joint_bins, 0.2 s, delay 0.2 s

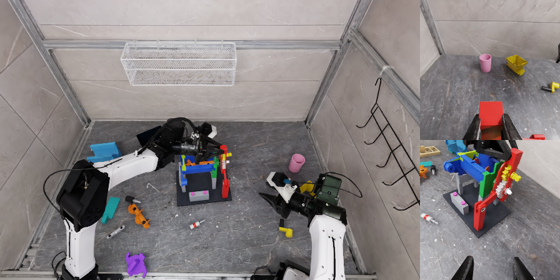R joints -25 56 38 -41 -61 -65, 247 -257 195, 59 70 -41, 80 -59 14, 40. L joints -34 117 85 11 48 17, 396 -107 218, 12 -96 -24, -99 -12 -1, 22. Camera -115 -77 873, 65 1 -76, 1 -100 0

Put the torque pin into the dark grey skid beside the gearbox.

163 134 130 132 153 132 108 128 128 128 128 128 128 0
